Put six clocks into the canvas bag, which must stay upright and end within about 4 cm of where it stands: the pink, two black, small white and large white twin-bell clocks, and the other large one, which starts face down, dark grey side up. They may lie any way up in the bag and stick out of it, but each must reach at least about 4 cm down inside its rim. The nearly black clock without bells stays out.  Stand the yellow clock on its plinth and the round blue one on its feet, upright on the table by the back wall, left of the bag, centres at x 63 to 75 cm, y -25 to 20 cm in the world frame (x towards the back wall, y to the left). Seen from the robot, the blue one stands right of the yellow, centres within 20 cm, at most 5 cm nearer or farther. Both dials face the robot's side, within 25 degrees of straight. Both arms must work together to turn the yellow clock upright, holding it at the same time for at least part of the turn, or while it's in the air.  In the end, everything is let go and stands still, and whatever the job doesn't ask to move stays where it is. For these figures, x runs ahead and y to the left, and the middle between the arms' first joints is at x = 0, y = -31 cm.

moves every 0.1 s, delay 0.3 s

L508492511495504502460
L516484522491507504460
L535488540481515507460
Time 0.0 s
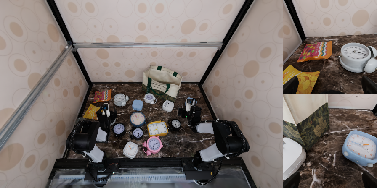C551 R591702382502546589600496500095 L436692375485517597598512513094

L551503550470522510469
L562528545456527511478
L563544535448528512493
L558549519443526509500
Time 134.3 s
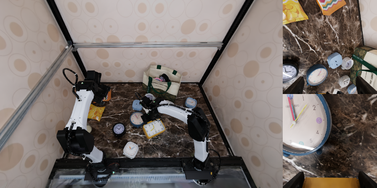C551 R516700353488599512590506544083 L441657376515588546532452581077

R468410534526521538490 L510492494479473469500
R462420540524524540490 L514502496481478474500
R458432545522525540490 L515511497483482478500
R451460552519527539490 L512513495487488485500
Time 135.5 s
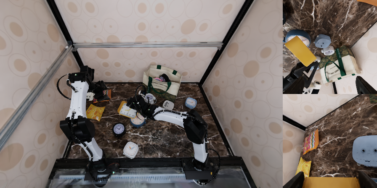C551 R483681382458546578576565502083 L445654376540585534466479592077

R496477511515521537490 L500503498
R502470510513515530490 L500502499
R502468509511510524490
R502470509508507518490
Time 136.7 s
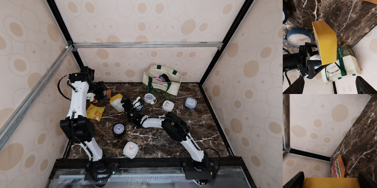C551 R474680389476509597537593500083 L445655376542585532466482592077

R500502501
R501502501
hold
hold
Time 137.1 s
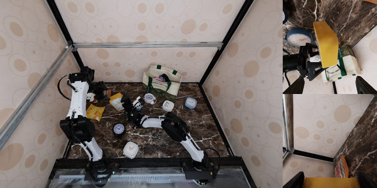C551 R474679389476507597534594502083 L445655376542585532466482592077

hold
L504513503499499500500
L508527507499497500500
L513534510499497501500
L514528515503497502500
L514514518507498502500
L510508517508498502500
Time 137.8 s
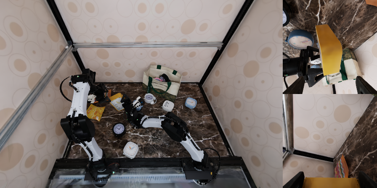C551 R474679389476507597534594502083 L446663376543586528464488593077

L508504515507498502500
L507504512506498502500
L506500509505499501500
L503497506504499501500
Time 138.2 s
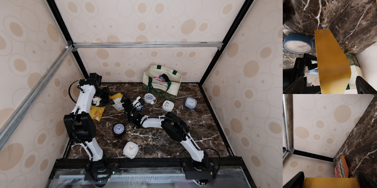C551 R474679389476507597534594502083 L450672379542586528463488592077

L502494505504499501500
L502495503504500501500
L502495502503500501500
L502495502503500501500
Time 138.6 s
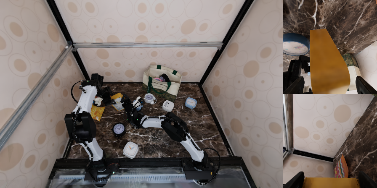C551 R474679389476507597534594502083 L451674381542586530462486592077

L502494501
L501495500
L500495500
L500496499
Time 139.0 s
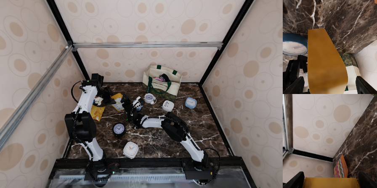C551 R474679389476508597535594501083 L451674381541586531462485591077

L500498500
hold
hold
hold
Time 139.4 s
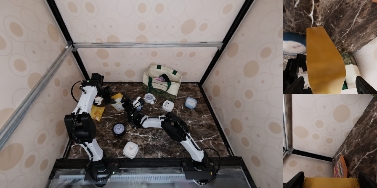C551 R474680389476508597535594501083 L451672382541585533462483591077

L500500500500500500460
L500500500500500500460
L500500500500500500460
L499500502501500500460
L499499501501500500460
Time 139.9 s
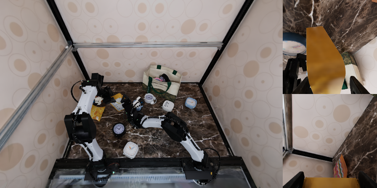C551 R474680389476508597535594501083 L451672381541585532462484591052

L499499501501500500460
hold
hold
hold
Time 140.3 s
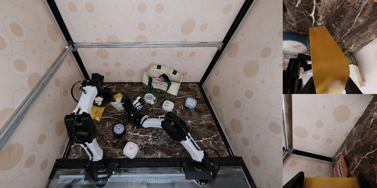C551 R474680389476508597535594501083 L452672381541585532462484591044

hold
R499499500500500500514
R500499500500500500511
R500499500500500500510
hold
L501499499
L501499499
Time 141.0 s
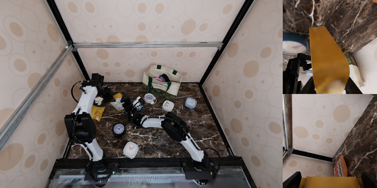C551 R474680389476508597535594501092 L451673382540585533462483591044

L501499499
L502499499
L502499499
L501499499
hold
hold
L501499499
L501499499
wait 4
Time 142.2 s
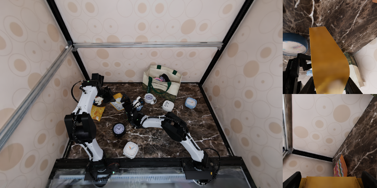C551 R474680389476508597535594501093 L451673381541585532462483591044

hold
R512492490499499499500
R525486481499498498500
R526497466495491489500
R517508456491484481500
R507527454487478471500
R502545452484473463500
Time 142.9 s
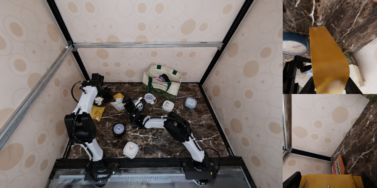C551 R479678386475510596537593500093 L452673381541585532462484591044

R505554453482471458500 L499492514508503508490
R511556453481471456500 L498486527515506515490
R516551453481471455500 L497480548524509525490
R521546452481471454500 L496480565530510532490
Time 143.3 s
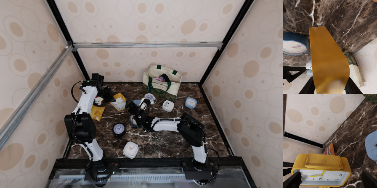C551 R483679374461526588557582501093 L451673381541585532463483591044

R527540452481470454500 L496492579530509539490
R530532454481469454500 L494506589529507543490
R532521458482469457500 L493524593526504547490
R535515461483469458500 L491532593524501550490
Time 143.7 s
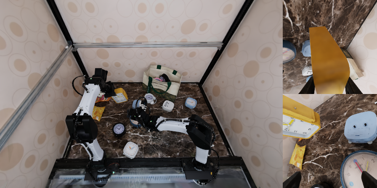C551 R488690362456557570584554508093 L454664392528583548479457588044

R537514465483471462500 L486532587522498553490
R538513469484474465500 L481527582521495555490
R534523476485478471500 L473516572518492556490
R528533482486481475500 L467507564516489557490
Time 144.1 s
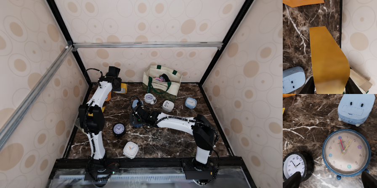C551 R494693351465581548593523529093 L457673415502578562511438578044

R520534486489487481500 L460498553511486557490
R514530490492492486500 L456495543506484558490
R508520493495496491500 L453501530498483557490
R505514496497498494500 L451511519492481555490
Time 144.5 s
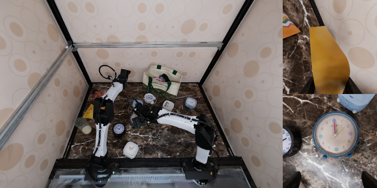C551 R501693346476591533588506546093 L454683436467562571542442570044

R504514497497499494500 L453528507485482550490
R504514497497499495500 L457541500481483544490
R504513498497499495500 L464545496482486535490
R503509498498500497500 L468543495486488527490
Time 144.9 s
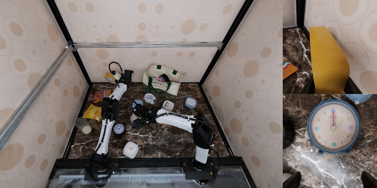C551 R503696345480594529586502550093 L445685448437539567560469574044

R502504499 L475532494492489519490
L482524493497491513490
L488521493501492509490
L490521494502492507490
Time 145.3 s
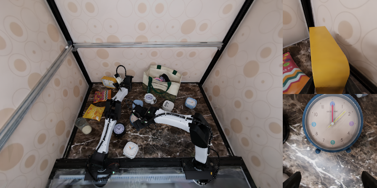C551 R504700344484595527586500551093 L437699448423529557561504579044

L490520493502492506490
L491519492501492505490
L491515493501492505490
L491512493502492505490
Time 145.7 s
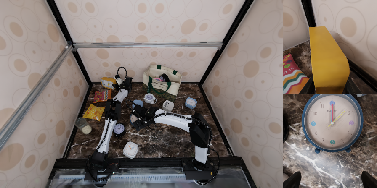C551 R504700344484595526586500551093 L436702449421526556560508580044

L491512492502493505490
L491513492501493505490
L492513492500493504490
L493510494500495503490
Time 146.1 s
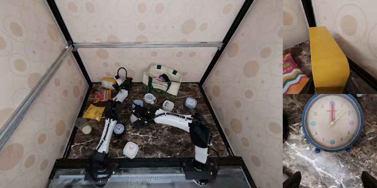C551 R504700344484595526586500551093 L436703449421526556559508580044

L495508495499497502490
L497506497
L498506497
L498505498
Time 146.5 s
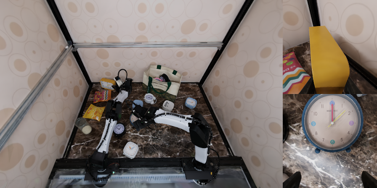C551 R504700344484595526586500551093 L434704447418522552555508583044

L499505498
L499505499
L499505499
L499505499
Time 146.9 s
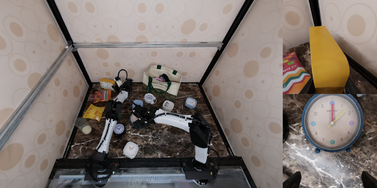C551 R504700344484595526586500551093 L434705447417521551554508584044

L499504499
L499504499
L499504499
L499504499
L499504499
L499504499
L499504499
L500504499
L500503500498501500524
L500503500498501500524
L500503500498501500522
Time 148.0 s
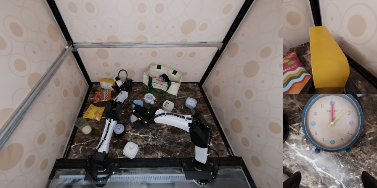C551 R504700344484595526586500551093 L434705447417521551553507584044

L503493504503501499500
L507489506505501498500
L508489506506502498500
L506489506505501499500
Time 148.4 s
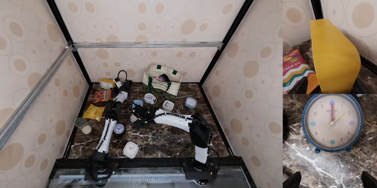C551 R504700344484595526586500551093 L432709445416523549552515584067

L504493504504501499500
L502494503503500499500
L502496502
L502497502
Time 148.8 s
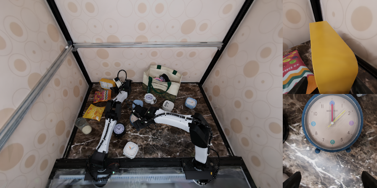C551 R504700344484595526586500551093 L432707446416523550553512584067

hold
L501504499
L501506498
L501504498
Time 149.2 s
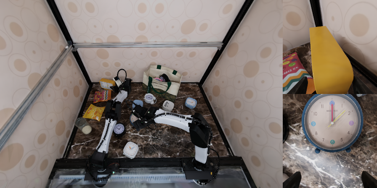C551 R504700344484595526586500551093 L432705447416522550553509584067

L501504498
L500503498
L499503499
L499503499
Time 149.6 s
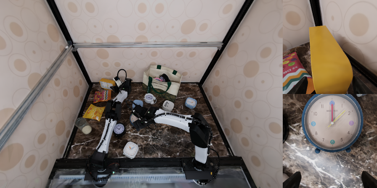C551 R504700344484595526586500551093 L432705447416522550553509584067

L499503499
L499502499
hold
hold
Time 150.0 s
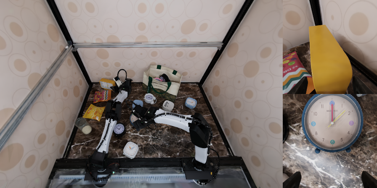C551 R504700344484595526586500551093 L433705447416522550553510584067

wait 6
R501503503500499500500
R502506506500498500500
R501517506
R501527504
R502537500499497498500
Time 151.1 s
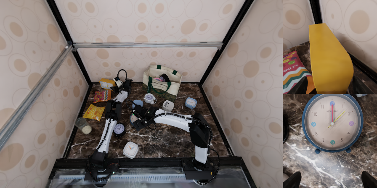C551 R504700345484595527586500551093 L433706447416522550553510584067

R503544498499497497500
R503545497499497497500
R502544497500497498500
R497534504500497498500
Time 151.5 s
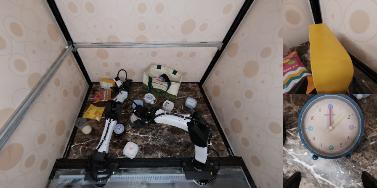C551 R504704346482595527586502550093 L433706447416522550553510584067

R493525511
R491517514
R491510515
R494507509
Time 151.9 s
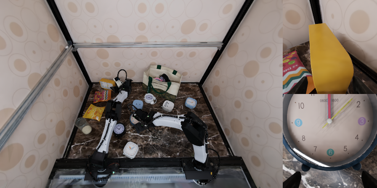C551 R504715346484595527586501551093 L433706447416522550553510584067

R498507503
R501508499499498498500
R501509498499498498500
R501509499499498498500
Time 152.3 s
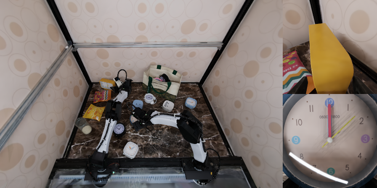C551 R501716351483595528586501551093 L433706447416522550553510584067

R501509499499498498500
R502508499499498498500
R501505499
hold
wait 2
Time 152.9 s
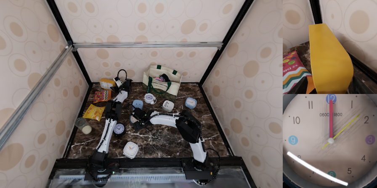C551 R501718350484595527586500552093 L433706447416522550553510584067

R501501500500500500460
R501501500500500500460
R501500499500500500460
R501501499500500500460
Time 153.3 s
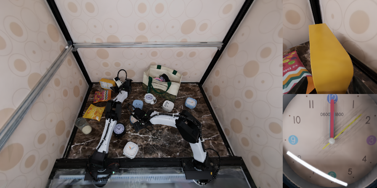C551 R501718350483595527585500552085 L433706447416522550553510584067

R501501500500500500460
hold
hold
hold
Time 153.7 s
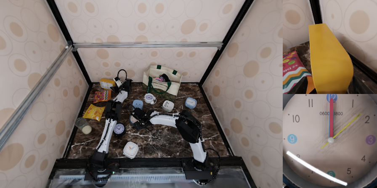C551 R501718350483595527585500553078 L433706447416522550553510584067

hold
R501484498 L500499500500500500510
R501468497501498500490 L500499500500500500510
R493451507509488499490 L500499500500500500506
R485434518517477499490
R477428534527468501490
R475428545534464502490
R476437550539463502490
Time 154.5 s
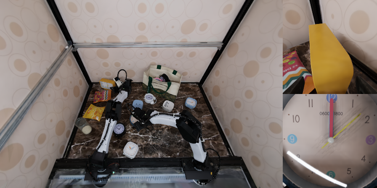C551 R502717350485596525584499555078 L433706447416522550553510584076

R476444554543464502490
R476448554547466501490 L511497492
R473448551551469500490 L523495483
R474448538540478503490 L522492485
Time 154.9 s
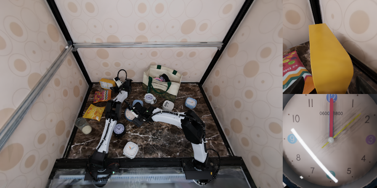C551 R496704360473587541557481580078 L433706447416522550553510584077

R478448528529487506490 L519480493504500499500
R482452519519494508490 L508473500507500499500
R486458513514498509490 L501474501506499499500
R487459512511500510490 L499478501505499499500
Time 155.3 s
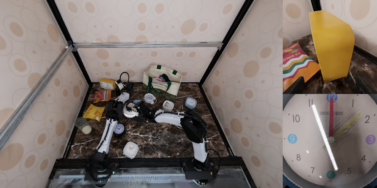C551 R493702371462572557531451582078 L438712442417524550554515583077

R488460511510501510490 L499481501504499499500
R489462510509502510490 L500484501503499500500
R491464509508502509490 L499488501
R493468509507502508490 L500495501
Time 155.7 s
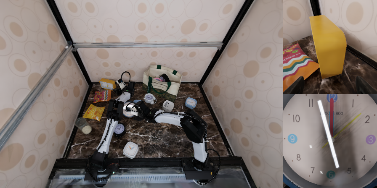C551 R491700373459569560526446580078 L440708442417523551554512583077

R493472509506503508490
R493475509505503507490 L500506500
R493477508505502507490 L500509499
R494477508505502507490 L500510499
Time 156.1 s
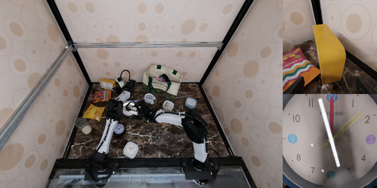C551 R491698373458567561526444579078 L439703443417521551554509584077

R493478507504502507490 L500510499
R509479506508502506490 L508495496498501499500
R525480505511502505490 L517480494498502497500
R536482503513502504490 L516469487498504483500
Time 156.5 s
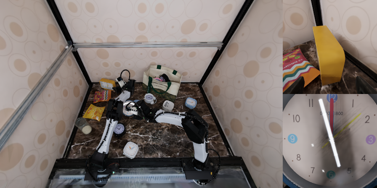C551 R491697373458566562526444578078 L439702443417521551553508584077

R542490505513502501490 L514459481499507469500
R538506505510502498490 L516457467498507457500
R535529498504500492490 L518459456498505449500
R525556489495497484490 L520465443494501446500
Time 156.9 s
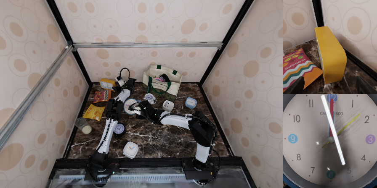C551 R497688374455556570533438571078 L440699441418528551554508584077

R518578483488494478490 L522471433491498445500
R507572481489493472490 L521473425488495447500
R501560481492493469490 L522472418486494448500
R481561489504494465490 L524468416485493451500
